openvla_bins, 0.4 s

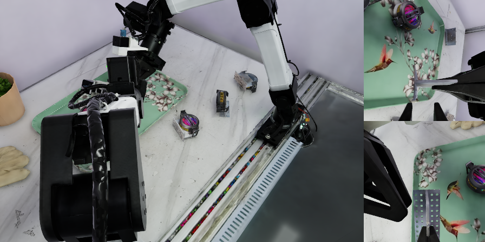R -133 -110 776, -41 91 -4, -74 -30 60, 2. L -134 -74 741, -10 -22 97, 27 -94 -19, 18. Camera 648, 1 -66 -75

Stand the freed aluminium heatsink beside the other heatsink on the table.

140 111 152 149 134 122 0 155 146 121 116 107 168 31
